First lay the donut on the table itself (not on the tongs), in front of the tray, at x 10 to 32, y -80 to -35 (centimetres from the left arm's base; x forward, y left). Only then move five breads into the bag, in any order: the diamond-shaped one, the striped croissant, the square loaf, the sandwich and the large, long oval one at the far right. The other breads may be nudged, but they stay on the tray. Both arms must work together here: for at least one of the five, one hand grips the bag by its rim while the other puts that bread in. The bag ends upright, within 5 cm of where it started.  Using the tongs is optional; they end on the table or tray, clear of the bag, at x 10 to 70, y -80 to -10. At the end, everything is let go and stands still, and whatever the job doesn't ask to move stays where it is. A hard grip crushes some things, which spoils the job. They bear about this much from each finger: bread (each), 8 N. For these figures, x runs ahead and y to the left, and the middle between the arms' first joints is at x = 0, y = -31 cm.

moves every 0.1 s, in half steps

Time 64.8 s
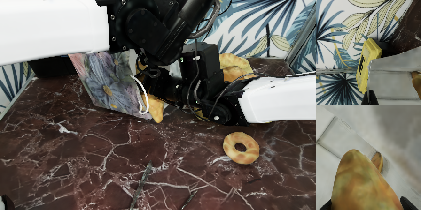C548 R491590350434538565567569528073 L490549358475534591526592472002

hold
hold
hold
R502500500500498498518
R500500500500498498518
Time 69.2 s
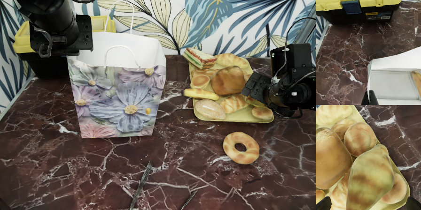C548 R585607355523568569586520453090 L448562344479579557597513519002

L512542491507480474498
L512536495503486482498
L512528497501492486498
L512526495500496490498
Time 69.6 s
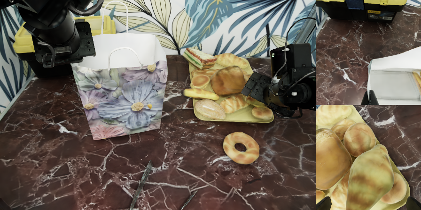C548 R585607355523568569585520452090 L448566343479579558596506526002

L510522494498498492498
L510518492498500494498
L508516492496500494498
L508516492496502494498
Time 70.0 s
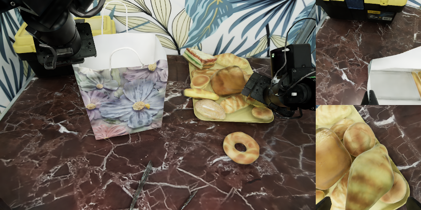C548 R585608355523569569585520452090 L448567344480578559596504527002

L508516492496502494498
L508516492496502494498
L508514492496502496498
L508512494
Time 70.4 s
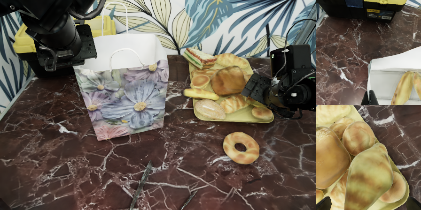C548 R585608354523569569585520452090 L449568343481579559596503528002

L506508496
L504506496
R498496502 L502504496
L500504496
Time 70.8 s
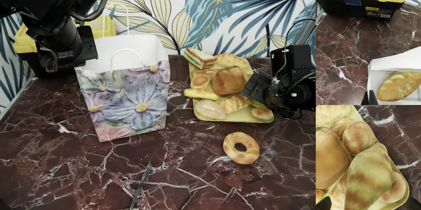C548 R585608354523569569585520452090 L449568343482580558596502527002

hold
hold
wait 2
R504510510496502500500
R507524518492504500500
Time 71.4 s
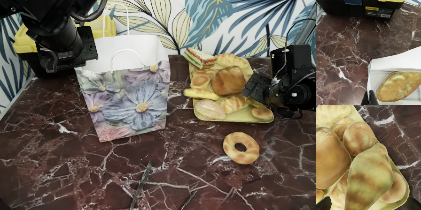C548 R585608354523569569585520452090 L449568343482580558596502527002

R511540530488504499500
R516552541484506499500
R516546541486506499500
R514538539490506498500
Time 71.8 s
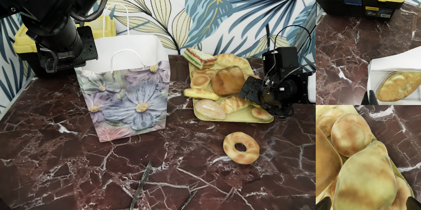C548 R587616358525574562584515448090 L449568343482580558596502527002

R513530531492504500500
R513528529492506500500
R513526525494504500500
R509526524494504500500
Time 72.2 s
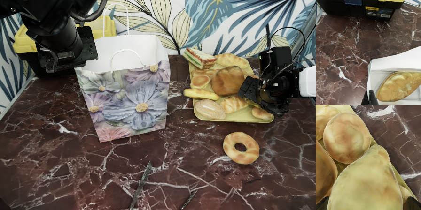C548 R589620362527576559583513446090 L449569343482580558596502527002

R507520516494502500500
R505514514
R502508510
R502508508
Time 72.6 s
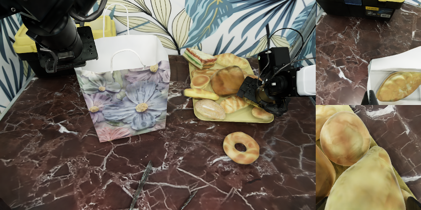C548 R590621362527576559583512446090 L449569343482580558596502527002

R502508506
R502510506
R502508504
R500508500
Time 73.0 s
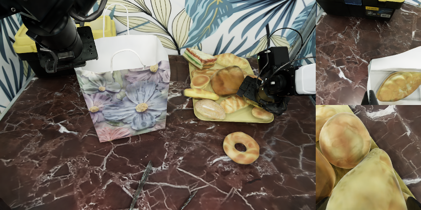C548 R590622364527576558583512445090 L449569343482580558596502527002

R500506498
R498504498
R498504498
R498502498
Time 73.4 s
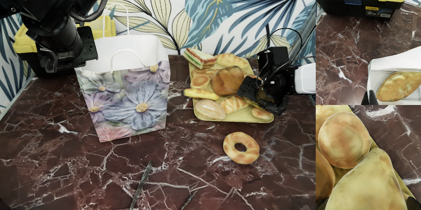C548 R590622364527577558583512445090 L449569343482580558596502527002

R498502498
hold
hold
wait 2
R500500500502500500495
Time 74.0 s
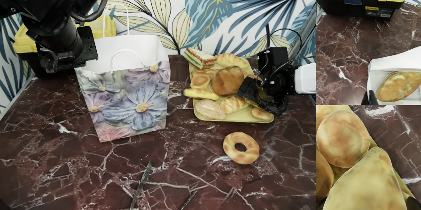C548 R590622363528577557583511445090 L449569343482580558596502527002

R498500500502500500495
R500500500500500500495
R500500500500500500495
R500500500500500500495
